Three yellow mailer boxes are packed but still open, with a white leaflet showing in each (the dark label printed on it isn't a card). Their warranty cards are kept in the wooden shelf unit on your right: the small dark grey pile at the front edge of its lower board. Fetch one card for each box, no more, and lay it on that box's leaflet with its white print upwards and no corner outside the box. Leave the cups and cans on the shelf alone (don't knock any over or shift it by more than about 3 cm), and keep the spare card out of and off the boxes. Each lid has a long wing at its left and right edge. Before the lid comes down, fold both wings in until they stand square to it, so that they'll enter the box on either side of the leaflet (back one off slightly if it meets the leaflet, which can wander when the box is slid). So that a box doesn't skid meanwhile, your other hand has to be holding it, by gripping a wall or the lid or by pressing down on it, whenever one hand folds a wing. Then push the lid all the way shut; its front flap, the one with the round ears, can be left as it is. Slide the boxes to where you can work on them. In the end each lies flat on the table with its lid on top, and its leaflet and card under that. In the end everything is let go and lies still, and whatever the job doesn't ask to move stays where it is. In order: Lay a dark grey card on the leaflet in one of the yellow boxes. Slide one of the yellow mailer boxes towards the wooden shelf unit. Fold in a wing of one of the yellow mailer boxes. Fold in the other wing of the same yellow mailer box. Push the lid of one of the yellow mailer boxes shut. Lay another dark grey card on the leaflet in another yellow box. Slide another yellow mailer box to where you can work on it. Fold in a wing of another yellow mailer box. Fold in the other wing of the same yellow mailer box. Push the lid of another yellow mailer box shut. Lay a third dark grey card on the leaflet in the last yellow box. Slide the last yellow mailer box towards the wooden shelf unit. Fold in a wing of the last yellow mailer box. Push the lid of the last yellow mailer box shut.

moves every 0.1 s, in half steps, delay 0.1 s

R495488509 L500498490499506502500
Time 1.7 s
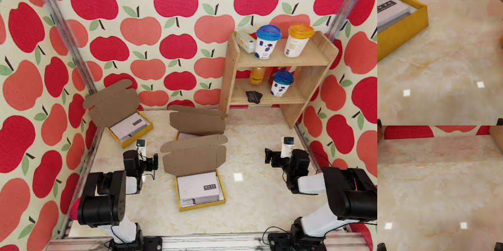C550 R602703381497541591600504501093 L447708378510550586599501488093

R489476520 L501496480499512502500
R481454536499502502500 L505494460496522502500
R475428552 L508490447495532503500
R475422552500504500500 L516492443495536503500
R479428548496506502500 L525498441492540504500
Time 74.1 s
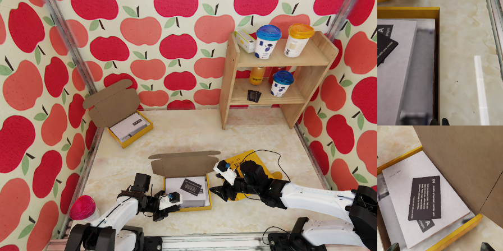C550 R525694335422554532546515588068 L488712315579561505506500400003

R570510503461478509481
R556506510458474510486
R532498524457470514478
R519492531456468516485
R503494531455468517477
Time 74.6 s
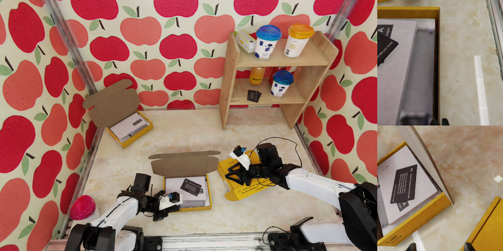C550 R539696347418555518543536583037 L488712315579561505506500400003

R495494532450470516484
R480494528447470514481
R471492526445472514489
R460490514441474511488
R457490501438478509494
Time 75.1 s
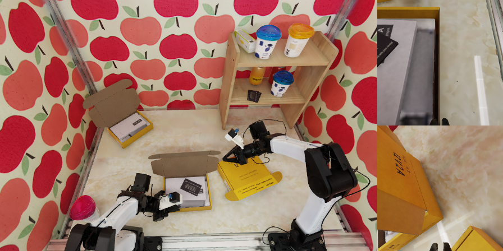C550 R536696364414550493528558576003 L488712315579561505506500400003

R470488480448484506500
R467490465455486504500
R461492453459488505500
R458494460465490505500
R462498461472494503500
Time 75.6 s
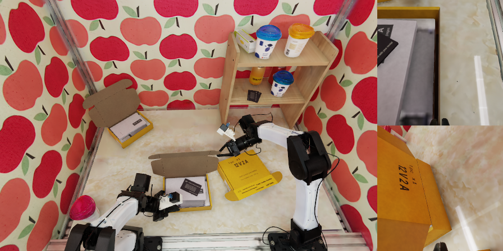C550 R529696368414545477521573565000 L488712315579561505506500400003

R471498466477496502500
R473496470480498502500
R474500471482498503500
R477502471483498502500
R483504470483498502500
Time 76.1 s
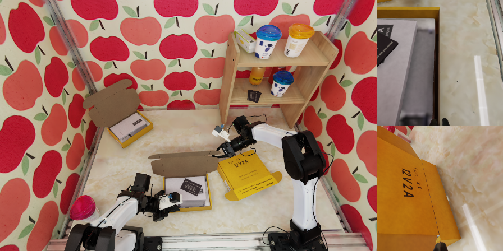C550 R524697366414544474520576562000 L488712315579561505506500400003

R484508469483498502500
R484510466482498500500
R485508467482498500500
R488506467483498502500
R493504471483498502500
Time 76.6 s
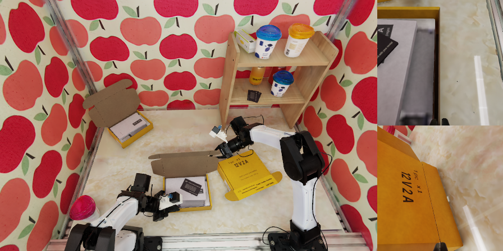C550 R522698365414544474520576562000 L488712315579561505506500400003

R496504471483498502500
R497500472484498500500
R497500472484498500500
R499500473486498501500
R498498480490498500500
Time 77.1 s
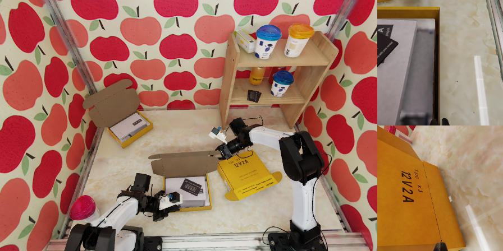C550 R521699364414543473519578560000 L488712315579561505506500400003

R499496489494498501500
R501494496
R500494500
R500496503
R499496504
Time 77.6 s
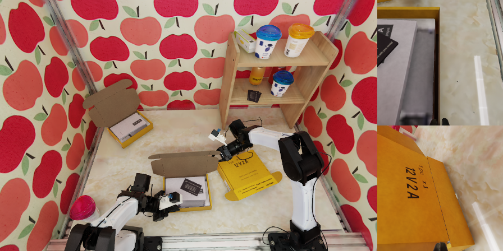C550 R521699361414541470519581556000 L488712315579561505506500400003

R499496504
R499496504
R499496504
R499496504
R499496504
R499496504
hold
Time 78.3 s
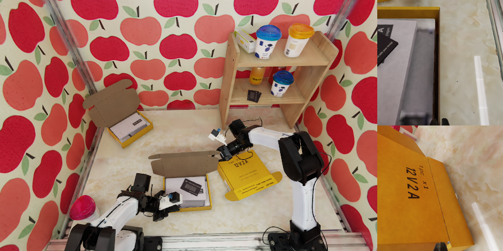C550 R521698361414541470519580557000 L488712315579561505506500400003

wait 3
R504500493
R507498485
R515496469
R522494451
R521490442
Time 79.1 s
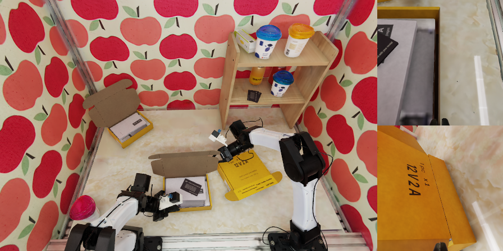C550 R522698359414541469519581556000 L488712315579561505506500400003

R517490444
R509494461
R498498465
R490500468
R490502466
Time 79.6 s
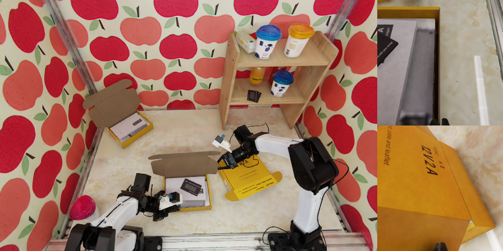C550 R524697350414541470518580558000 L488712315579561505506500400003

R490500474
R491500482
R489502488
R489504485
R489504485
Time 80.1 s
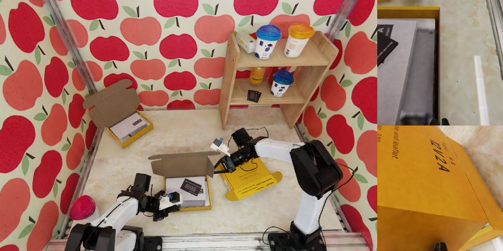C550 R522696346414540469517580557000 L488712315579561505506500400003

R492506488498504496500
R495506493498504496500
R495506496499504494500
R498506496499504494500
R499506494501504496500
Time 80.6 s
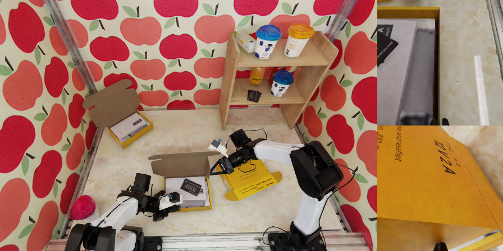C550 R520696345414540469516581557000 L488712315579561505506500400003

R501506496
R503506497
R503506497
R503508497
R503506497
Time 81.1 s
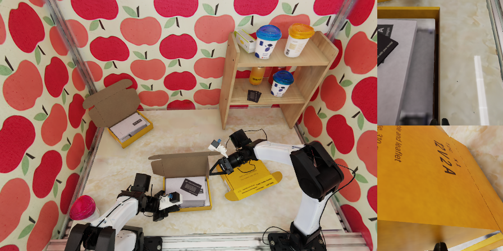C550 R520696344414540469517580557000 L488712315579561505506500400003

R501504498
hold
hold
hold
hold
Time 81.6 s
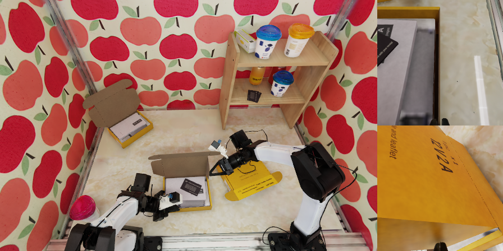C550 R520697344414541470519580557000 L488712315579561505506500400003

R510500500 L498500499500500500522
R520500501 L497500500500500500522
R543500502505500504500 L494488501500500500516
R564500501508502506500 L493476499
R582500495517502511500 L484450500502498501500
R584498483525500513500 L477428502502496501500
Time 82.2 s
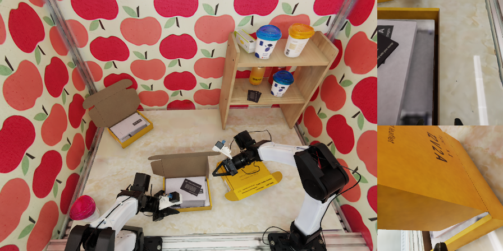C550 R526697345414543473520578559000 L487711315579561505506500400023

R566496461537496515500 L462428502496488505500
R549492450545492514500 L450440495491480508500
R521494440552490509500 L437462492482472509500
R502494444559488504500 L427474494481468510500
R480500445559488497514 L422484501480466509500
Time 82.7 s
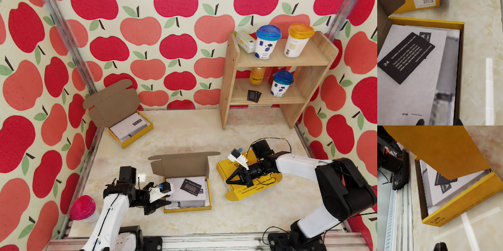C550 R537697336412543481517567573000 L480698319576563517519503402023

R465504445559488491506 L422488506481468508500
R454508452555488486506 L424492510479470503500
R449512461554492482500 L428492516480470499500
R443514474549492478509 L428494524479470493494
R444518480547494477507 L432496529480470489494
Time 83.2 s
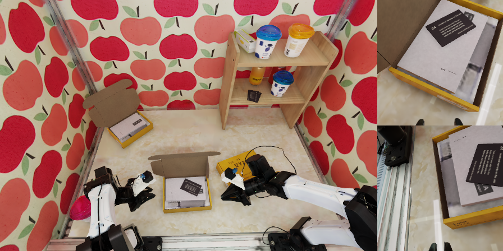C550 R531697320416552485506535593007 L463695325568567531546494411023

R444522496543492473511 L435500538477470484492
R441518509543490473508 L439500546475470480495
R446518525536490475511 L450498555472470474493
R456528526530490476508 L458498564471470469500
R473538524521494481507 L473498571470472465500
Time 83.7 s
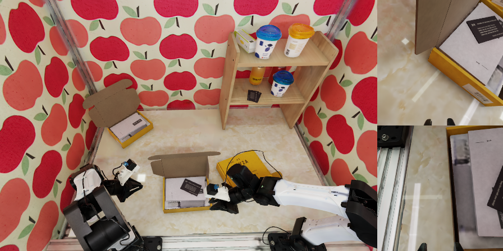C550 R518700313427568491496509600025 L448697334569565533562472426010

R479540516513498487500 L485496575468472461500
R483534514508500494500 L503494578465478458500
R480524515508500499500 L519492578463482457500
R483516514507500501500 L519490552473486467500
R485514511 L524488543476488470492
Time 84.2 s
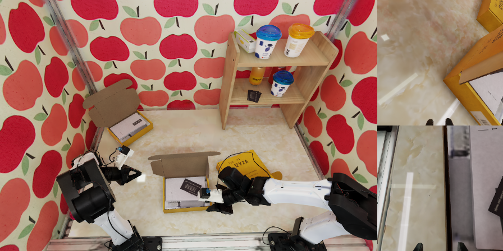C550 R516706314432573494495503600030 L446699349578556529561445442009

R488516508 L528486536476490473492
R488520505 L528486541477494471500
R491520505 L527490533479496475500
R493520505 L523488522481494476500
R493520505 L521488515482494480500
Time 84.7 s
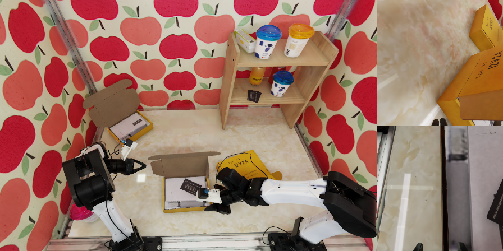C550 R514707315432573495495502600030 L450699356583550526555433450000

R493520505 L520488514484496482500
R495522503 L520488514486498483500
R495520503 L518490512486498483500
R495520503 L516490508487498484500
R495522503 L513490506486498486500
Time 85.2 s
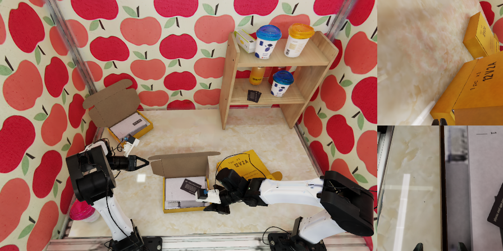C550 R513708315431573495494501600030 L453699360586545523551427455000

R495522503 L512490505487498487500
R497520503 L509490502489498488500
R497518503 L508492499490498490500
R497516503 L507492498492498491500
R497516503 L505494497492498491500
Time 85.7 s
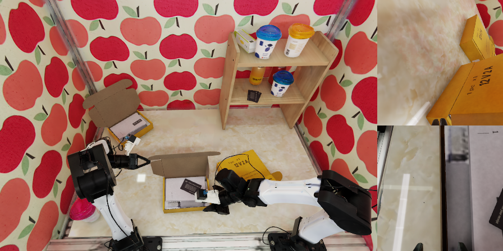C550 R513709315431572495494501600030 L454698361587543522549424456000

R497516503 L505494497494498492500
R500514503 L505494497492498494500
R499506502 L504494498494498495500
L504496498495498496500
hold
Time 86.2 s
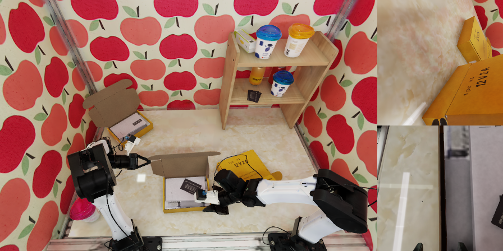C550 R513711316432573495494501600030 L455698361588542522547422459000

hold
hold
hold
hold
R500500500500500500470
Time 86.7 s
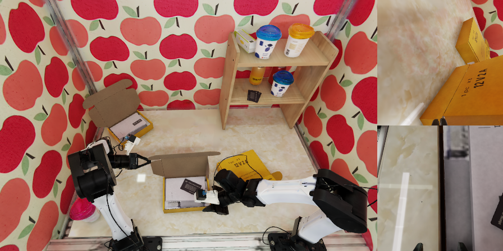C550 R513711316432573496494501600030 L455697361589541522547421460000

R500500500500500500470
R500500500500500500488
hold
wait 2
L508504499
L516506500
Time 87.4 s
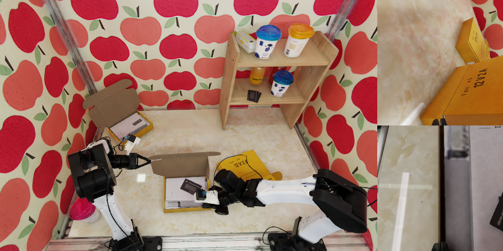C550 R512711316432573496494501600003 L455698361589541522546421460000

L534508502
L548506508
L554498513509500502500
L550490521512498502500
L530486520512496502500
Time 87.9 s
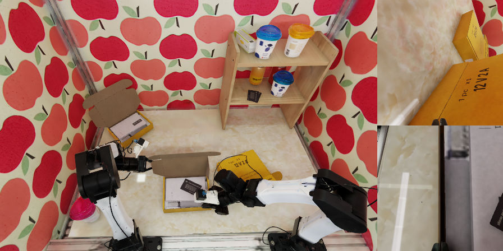C550 R512711316432573496494500600003 L465701358589541517545419462000

L514486514512494502500
L494486498512494502500
L484484482510496503500
L477484465509498502500
L473484454510498503500
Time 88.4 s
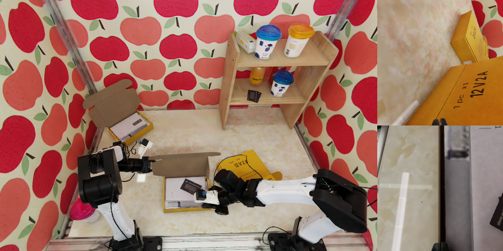C550 R512711316432573496494500600003 L468701357589541519545419462000

L480486445509500502500
L490486440509502502500
L496486458509504505500
L505488463509504505500
L510490469509504505500
